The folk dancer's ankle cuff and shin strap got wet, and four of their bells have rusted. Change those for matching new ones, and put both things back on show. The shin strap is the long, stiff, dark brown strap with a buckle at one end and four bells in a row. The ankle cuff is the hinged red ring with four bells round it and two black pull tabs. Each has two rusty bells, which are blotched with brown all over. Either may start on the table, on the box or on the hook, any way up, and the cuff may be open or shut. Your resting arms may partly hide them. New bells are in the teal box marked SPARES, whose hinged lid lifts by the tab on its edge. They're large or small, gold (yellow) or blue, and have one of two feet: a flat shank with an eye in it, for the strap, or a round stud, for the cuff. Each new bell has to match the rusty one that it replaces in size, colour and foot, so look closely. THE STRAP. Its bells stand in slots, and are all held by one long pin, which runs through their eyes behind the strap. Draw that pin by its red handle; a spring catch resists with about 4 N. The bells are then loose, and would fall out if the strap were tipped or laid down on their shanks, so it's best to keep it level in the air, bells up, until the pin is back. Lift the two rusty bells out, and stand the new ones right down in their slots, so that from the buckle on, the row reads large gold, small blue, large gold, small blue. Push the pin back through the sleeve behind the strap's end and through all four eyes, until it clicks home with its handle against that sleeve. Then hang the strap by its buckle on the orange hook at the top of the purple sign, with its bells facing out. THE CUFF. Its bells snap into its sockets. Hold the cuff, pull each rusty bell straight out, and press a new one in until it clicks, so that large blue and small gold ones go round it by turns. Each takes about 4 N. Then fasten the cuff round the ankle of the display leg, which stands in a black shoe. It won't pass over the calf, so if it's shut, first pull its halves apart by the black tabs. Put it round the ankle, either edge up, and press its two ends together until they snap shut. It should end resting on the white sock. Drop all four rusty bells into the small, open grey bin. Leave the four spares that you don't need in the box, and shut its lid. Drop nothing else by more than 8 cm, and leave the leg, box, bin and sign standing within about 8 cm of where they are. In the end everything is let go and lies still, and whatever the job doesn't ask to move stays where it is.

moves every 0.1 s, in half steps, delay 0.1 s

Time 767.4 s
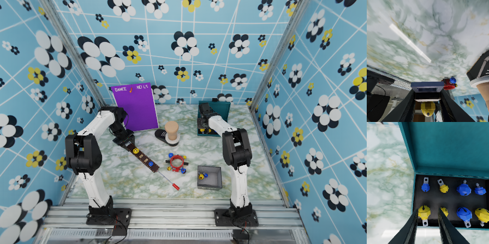C551 R537708410507584555600493497037 L427698356526594479562501579040

R490480559525510507500
R491482557523510508500
R492480553521508507500
R493476547521506507500
R493474543519506506500
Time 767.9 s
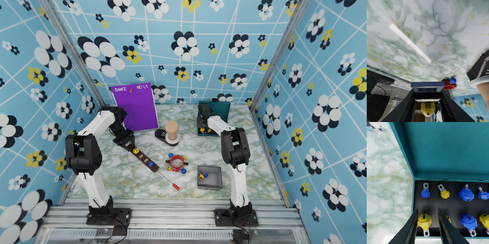C551 R536710413508582557600494494037 L427698356526594479562501579040

R493474541519506506500
R492474538517504505500
R492474538517504505500
R495478533515504505500
R497484523512502503500
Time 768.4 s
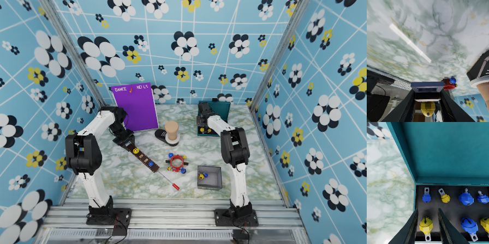C551 R536708416508579561600496493037 L427698356526594479562501579040

R499492513506502501500
R498498506
hold
hold
hold
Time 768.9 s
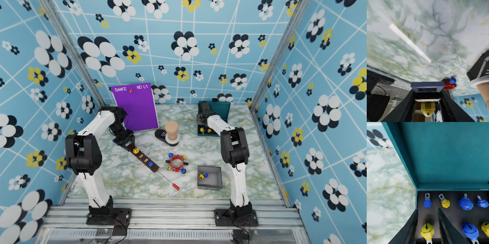C551 R536706419508577564600497491037 L427698356526594479562501579040

hold
R499506502502500501500
R498512506
R497524507
R498538506500502500500
R498542504
R499540502
R499538502
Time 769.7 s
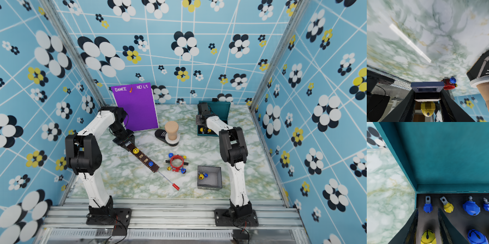C551 R536710421508576565599497490037 L427698356526594479562501579040

R500538500
R502544496496500500500
R502546494494500499500
R503538493494500499500
R502526490
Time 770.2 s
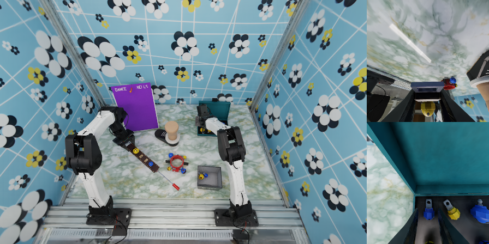C551 R535716422509576565599497490037 L427698356526594479562501579040

R501514492
R501510492
R503510493
R503510493
R501510492
R499510491
R501508494497500501463
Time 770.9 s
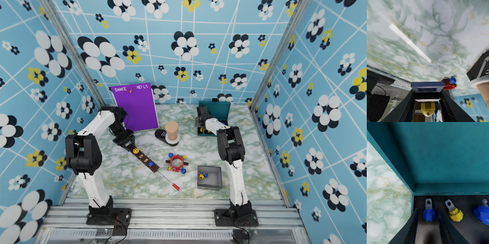C551 R535717422509576564599497490037 L427698356526594479562501579040

R500504496500500500463
R498500499500498500481
R498498499500498500481
R501498498498500499481
R499466497
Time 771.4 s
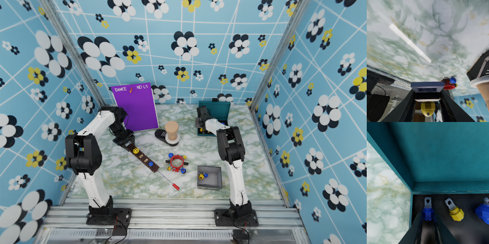C551 R535718421509576564599497490020 L427698356526594479562501579040

R499432497
R501434498
R499436502
R499440506506500502490
R499442508507500503490
R497440512510500502490
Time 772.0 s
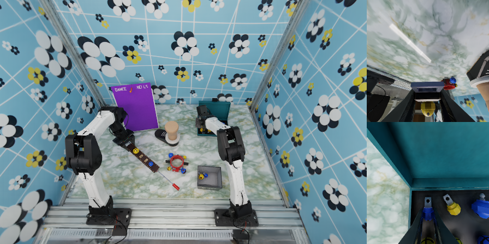C551 R536718419510580559599495490020 L427698356526594479562501579040

R495438515512498503490
R495442515512498503490
R497458512510500502490
R498484506
R500506500
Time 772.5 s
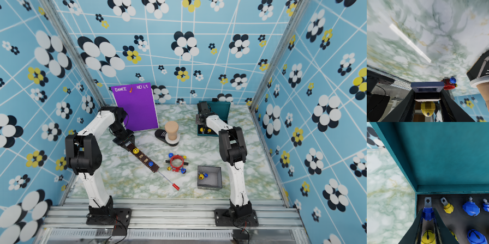C551 R535709421509576564599497490020 L427698356526594479562501579040

R503514499
R501514498
R501514498
R501514498
R501514498
R501514498
R501512498
R501514498
R501512498
R513506484498516499490
R525498467497534501490
R530492441497548501490
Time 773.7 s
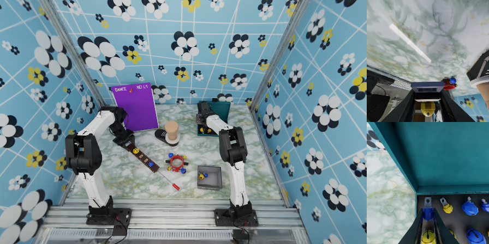C551 R536709421510576564599497487020 L427698356526594479562501579040

R528476420500554500490
R524460408504558502490
R527448407508560501490
R525452437509548499490
R532466431505548498490
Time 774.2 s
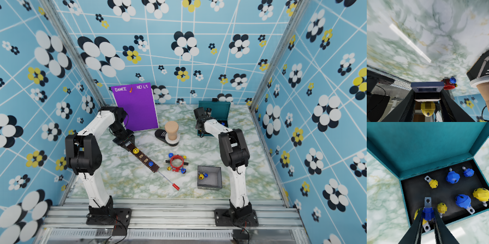C551 R540710406528578556591497459020 L427698356526594479562501579040

R534476421503550499490
R536484400499554497490
R534480395501558498490
R533480399503558497490
R537484398503560497490
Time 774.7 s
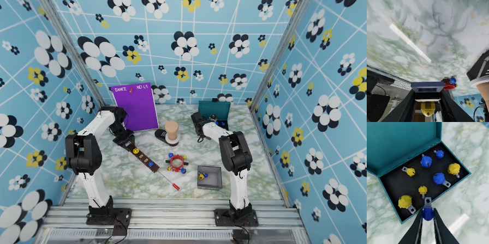C551 R544710392542578546575497434020 L427698356526594479562501579040

R539498404503560497490
R541508409503558497490
R532530440502552494490
R525546467501546494490
R515548485498528490490
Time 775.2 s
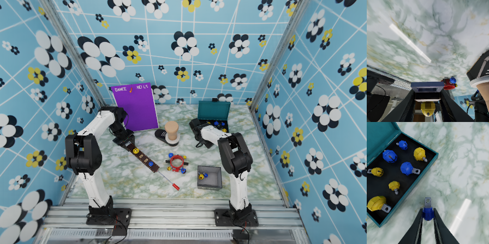C551 R547714379553579531550501413020 L427698356526594479562501579040

R512546488491512490490
R513518486494504489490
R510508487495502491490
R510508487494502493490
R511508485492502492490
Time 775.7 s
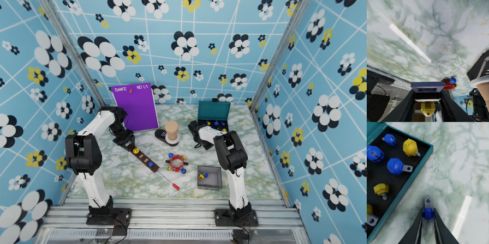C551 R548720380556578528544501410020 L427698356526594479562501579040

R512508483492502492490
R512508483492502492490
R512508483492502492490
R510508482491500492490
R507508483492500494530
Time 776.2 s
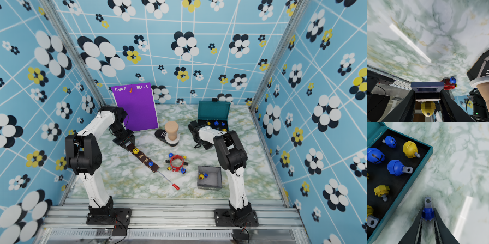C551 R548720380557577528543501410020 L427698356526594479562501579040

R504508486493500497530
R500506489494500499524
hold
hold
hold
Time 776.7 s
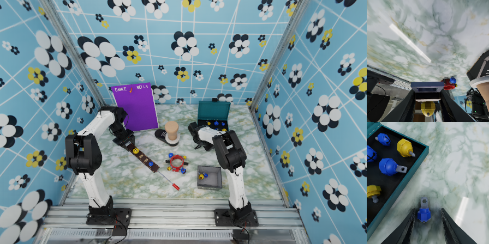C551 R550721378560576525542496409048 L427698356526594479562501579040

hold
R499472493494496499500
R501444487488492497500
R499434493483480495500
R493428510483466495500
R490432522483458495500
R490442524481454494500
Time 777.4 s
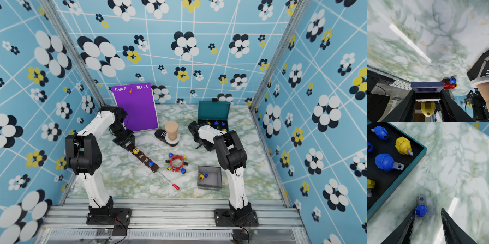C551 R550717375561577519550482415048 L427698356526594479562501579040

R492452523479452493500
R494456519480452491500
R494454524483456493500
R495450526489462495500
R494450528498474499500
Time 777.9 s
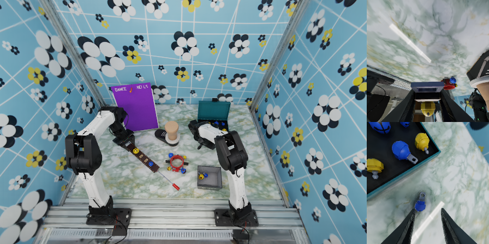C551 R550715375560578520568463437048 L427698356526594479562501579040

R495454526506484502500
R495456526511492505500
R495458526514496504500
R495458526515498505500
R495458526515498505500
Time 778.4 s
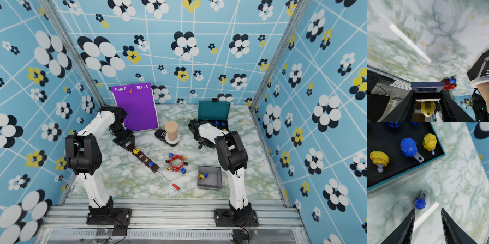C551 R549714375559578520573459446048 L427698356526594479562501579040

R496462524515500505500
R498476521512500503500
R499492513506500501500
R502502505
R504504502
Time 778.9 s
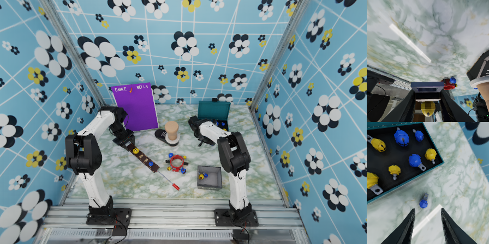C551 R548709378557578526575464444048 L427698356526594479562501579040

R504504502
R504504500
R504504500
R504504500
R504504500
R503504499
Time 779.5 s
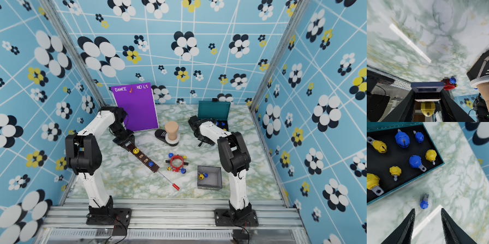C551 R548708378557578526575465444048 L427698356526594479562501579040

R501504498
R501504498
R501506498
R501502498489486495500
R499500497480472491500
R499496497472462490500
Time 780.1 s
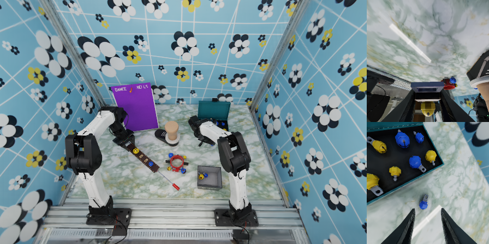C551 R548708379557578527576463446048 L427698356526594479562501579040

R499494497468456488500
R499492497466454488500
R497490497464452489500
R494488498464450489500
R495488496464450489500
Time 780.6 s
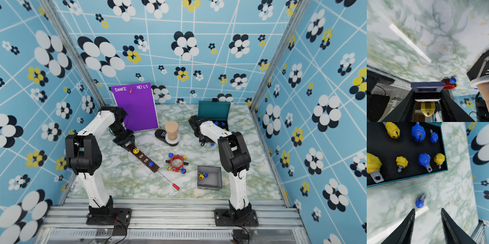C551 R549707379557577527582448475048 L427698356526594479562501579040

R493490495463450490500
R493490495465450491500
R491488496464450493500
R492488494464450493500
R489484495466450494500
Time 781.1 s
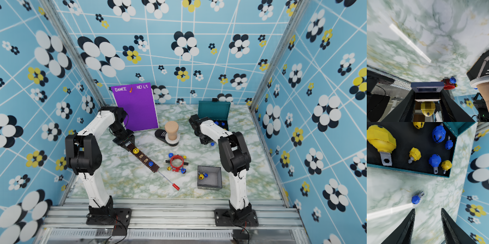C551 R549706379557577528578439511048 L427698356526594479562501579040

R490486493465450496500
R489484495465450496500
R489482495467450497500
R487480494467450497500
R487482494467450497500
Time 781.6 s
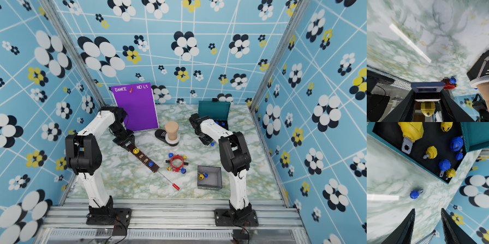C551 R548705380555579528565439545048 L427698356526594479562501579040

R485480494467448497500
R485480495467448497500
R485486494467448497500
R485490495468450497500
R485496494468450499500
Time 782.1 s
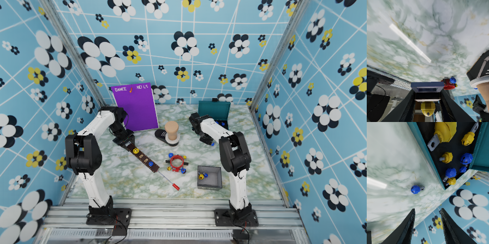C551 R548704380553580528542447573048 L427698356526594479562501579040

R485498494468450499500
R485500494468448499500
R485502494468448497500
R485504494468448497500
R487506494468450497500
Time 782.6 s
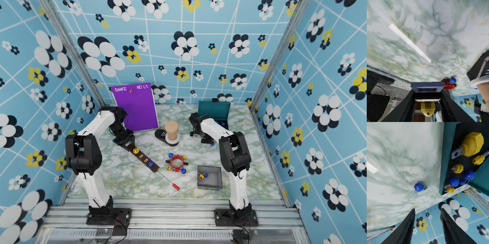C551 R547705380550582528515460590048 L427698356526594479562501579040

R488508493468450499500
R489510491468448499500
R489512491466448498500
R488514488467448497500
R488514486467448497500
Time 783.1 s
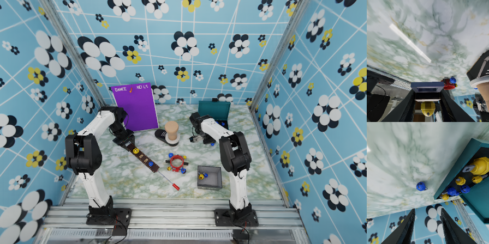C551 R546706380547584528485476596048 L427698356526594479562501579040

R488516486467448497500
R489518484466452498500
R489516484470456500500
R491514485478470501500
R491514485483482504500
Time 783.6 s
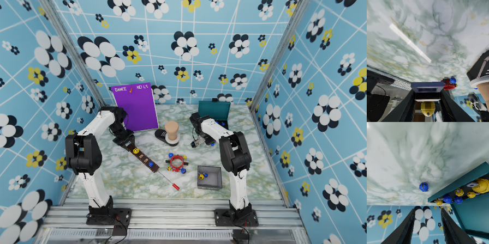C551 R545707380545585527459493591048 L427698356526594479562501579040

R491512485489490506500
R491510485491494507500
R491510485491496507500
R492510483492496508500
R494510484493498506500
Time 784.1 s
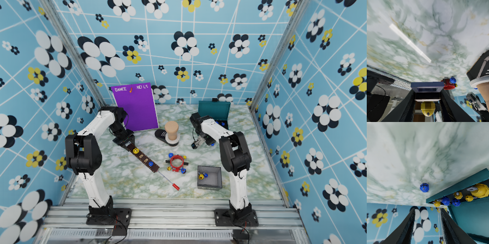C551 R545708380543586527454496589048 L427698356526594479562501579040

R497506488496498505500
R497496497
R498492499
R499490502
R501492503
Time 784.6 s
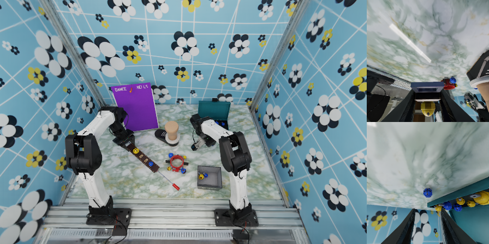C551 R544710378541588524453498588048 L427698356526594479562501579040

R502496501
hold
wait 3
R498506510502490501500
R494512519506480501500
R497522516504474500500
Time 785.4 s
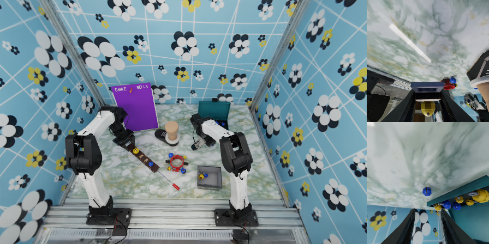C551 R544710378540588526451497587048 L427698356526594479562501579040

R499528513504472502500
R502528510504480502500
R503528508504490502500
R499524513504496502500
R497524512
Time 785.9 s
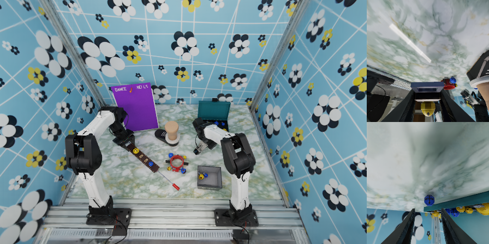C551 R546715377537588530441497581048 L427698356526594479562501579040

R501530507
R504538500496500500500
R503534497
R500528500
R498528499494498499500
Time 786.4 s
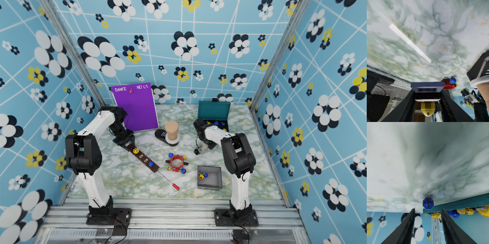C551 R547717378537587532442495581048 L427698356526594479562501579040

R499526497494498499500
R499528497494498499500
R499526497494500499500
R500526496494500498500
R500518496
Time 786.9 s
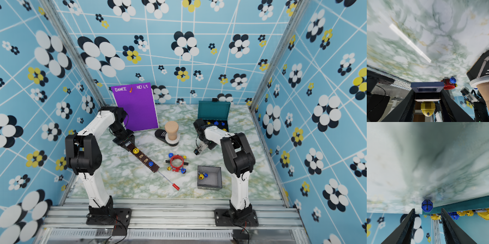C551 R546719378536588531441496581048 L427698356526594479562501579040

R498506499498500499460
R498500499500500500460
R497498501500500500471
R497498501500500500481
R499498502500500500481
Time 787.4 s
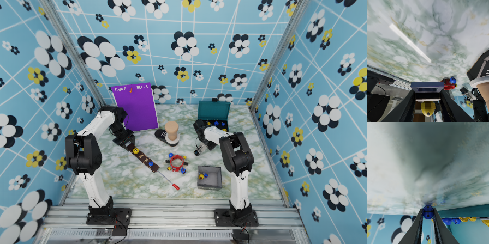C551 R547720378537588530441497581020 L427698356526594479562501579040

R500498500500500500481
R500466500
R500432500
R499434502
R498442506
R499458502
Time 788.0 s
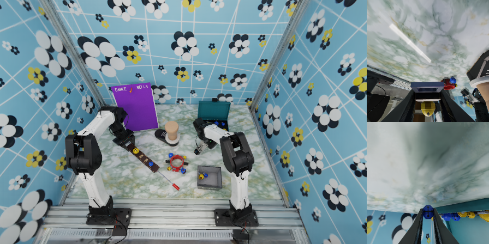C551 R547717378537588528441499581020 L427698356526594479562501579040

R500466500
R498466504506500502490
R497466507507500503490
R497468507507500503490
R497476507506500502490
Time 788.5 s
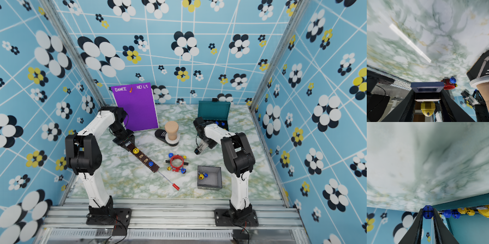C551 R547714378538588528441499581020 L427698356526594479562501579040

R498490504
hold
R501506498
R501506498
R501506498
R501506498
R501504498
R501504498
R501504498
R501504498
R500504500
R479502484497510512490
R458500471496522524490
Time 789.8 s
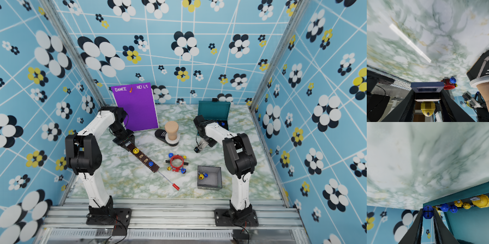C551 R546712378536588530441497581020 L427698356526594479562501579040

R434488465496528535490
R414474467500530541490
R425472476501524533490
R425468476502526536490
R423462477503528538490
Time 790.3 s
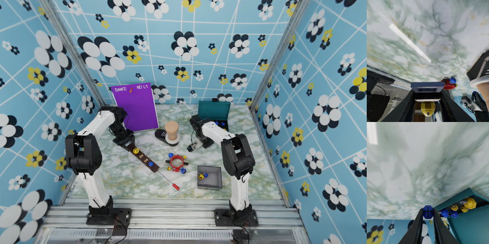C551 R536711374524594523454490588020 L427698356526594479562501579040

R432462481505524535490
R423456482506526537490
R417454481505528539490
R428458484505524535490
R422456484506524537490
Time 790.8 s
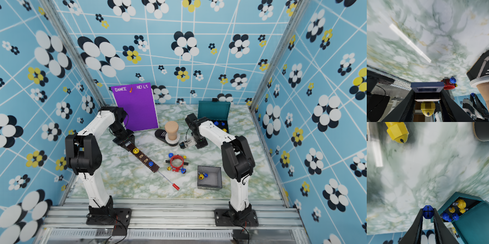C551 R524706370509597522470482593020 L427698356526594479562501579040

R418452482504526541490
R428458486505524535490
R418452489505524539490
R412450488506526542490
R423452493508524538490
